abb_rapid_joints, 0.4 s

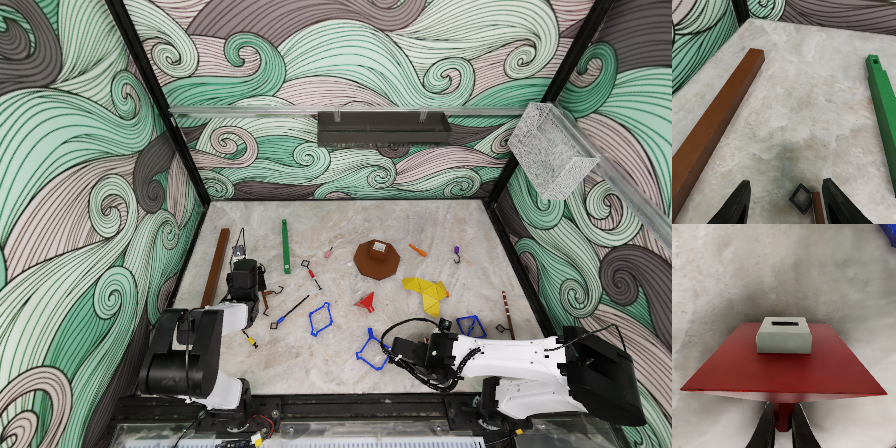R joints 68 76 32 -50 21 96, 117 -180 15, 32 -19 -93, -47 -88 2, 12. L joints -2 86 26 26 -18 -10, 370 343 69, 80 29 -53, 31 -95 -4, 54. Camera -135 75 876, 65 -1 -76, -1 -100 1
T_ROB_R: MoveAbsJ [67.9,76.1,31.7,-49.6,21.0,96.2], vmax, fine, tool0;
T_ROB_R: g_MoveTo 12.3;
T_ROB_L: MoveAbsJ [-2.0,85.9,25.8,25.8,-18.4,-9.6], vmax, fine, tool0;
T_ROB_L: g_MoveTo 54.1;

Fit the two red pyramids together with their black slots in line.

T_ROB_R: MoveAbsJ [65.7,70.7,37.2,-57.8,20.6,93.5], vmax, fine, tool0;
T_ROB_R: g_MoveTo 0.0;
T_ROB_L: MoveAbsJ [-15.8,78.8,34.7,0.2,-30.3,-24.5], vmax, fine, tool0;
T_ROB_L: g_MoveTo 38.0;
